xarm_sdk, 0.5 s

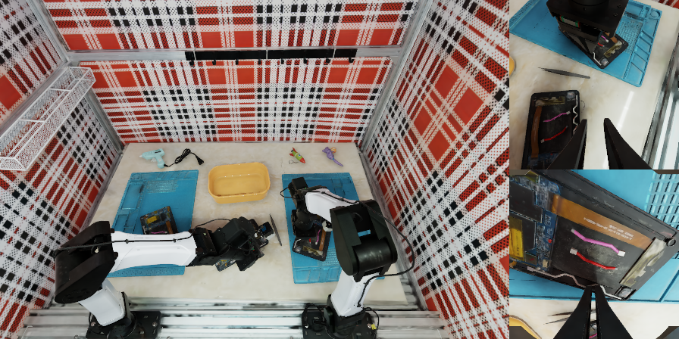R 282 -229 24, 2 0 -100, -100 -6 -2, 4. L 194 -80 86, 28 -56 -78, -89 -45 0, 22. Camera -135 -86 873, 65 2 -76, 1 -100 -2
right.set_servo_cartesian([281.7, -229.3, 24.2, -178.7, 0.1, -86.4])
right.set_gripper_position(39)
left.set_servo_cartesian([194.1, -79.8, 85.6, -179.7, -38.8, -63.5])
left.set_gripper_position(216)

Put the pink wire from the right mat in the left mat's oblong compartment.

right.set_servo_cartesian([274.9, -228.4, 60.6, -172.7, 1.6, -86.3])
right.set_gripper_position(35)
left.set_gripper_position(214)
